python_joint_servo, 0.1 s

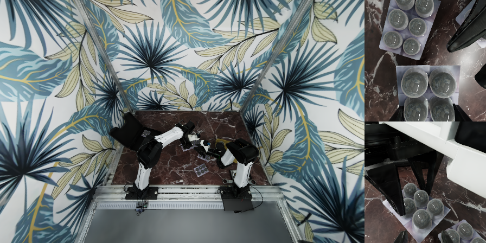R joints 22 113 20 82 -40 -8, 296 -63 79, 43 88 -17, 90 -44 -1, 34. L joints -41 116 92 -54 7 28, 312 6 79, 5 -21 -98, -94 -33 3, 50. Camera -103 63 900, 62 -2 -78, -1 -100 2
right.servo_j([0.390, 1.971, 0.343, 1.424, -0.707, -0.133])
right.gripper.move(0.034)
left.servo_j([-0.714, 2.029, 1.602, -0.947, 0.118, 0.494])
left.gripper.move(0.050)

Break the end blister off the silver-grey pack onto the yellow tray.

right.servo_j([0.391, 1.975, 0.340, 1.432, -0.697, -0.128])
left.servo_j([-0.719, 2.028, 1.605, -0.927, 0.107, 0.493])
left.gripper.move(0.047)
